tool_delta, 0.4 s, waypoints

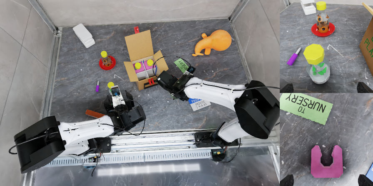R 201 748 304, 32 82 48, 82 1 -57, 88. L -121 706 241, -27 41 87, 96 3 28, 82. Camera 804, -1 94 34, 100 2 0

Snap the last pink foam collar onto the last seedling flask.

R500500500 L443485526508511493501
